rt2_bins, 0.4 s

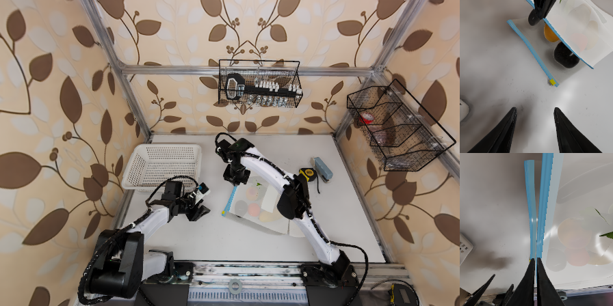R 338 42 103, 1 3 -100, -34 -94 -3, 3. L 245 181 69, 34 -61 -71, -81 -57 11, 55. Camera -123 62 889, 63 1 -78, 1 -100 0

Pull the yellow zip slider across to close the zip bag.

0 129 129 129 129 128 128 255 128 128 128 128 128 128 102
